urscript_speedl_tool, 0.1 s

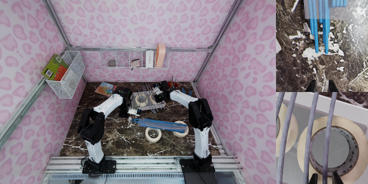R 167 802 593, -23 87 43, 88 0 47, 19. L -75 771 410, 14 99 -3, -16 -1 -99, 18. Camera 871, 0 77 64, 100 0 0

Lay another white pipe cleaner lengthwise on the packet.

speedl(in_tool([0.003, 0.002, -0.004, 0.00, 0.00, 0.00]), a=5) # right
rq_move(202) # right
speedl(in_tool([0.000, 0.000, 0.000, 0.00, 0.00, 0.00]), a=5) # left
rq_move(205) # left
